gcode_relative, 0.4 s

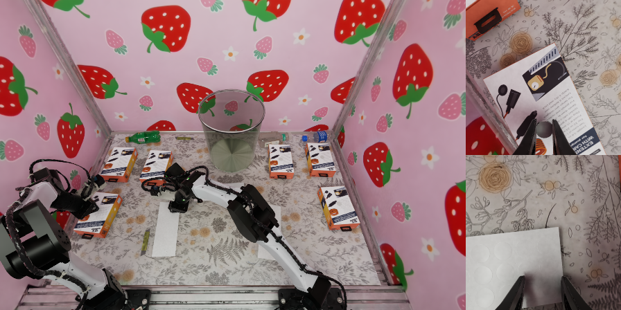R 332 177 17, 5 50 -87, 100 -8 1, 41. L 295 460 79, 31 -14 -94, -56 -83 -6, 18. Camera -116 -57 885, 63 0 -77, -1 -100 0

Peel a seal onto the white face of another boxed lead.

T1 G91 G1 X0.6 Y0.5 Z0.2 A0.0 B0.0 C0.0 S41.7
T2 G91 G1 X0.0 Y0.0 Z0.0 A-0.2 B0.1 C-0.1 S13.5
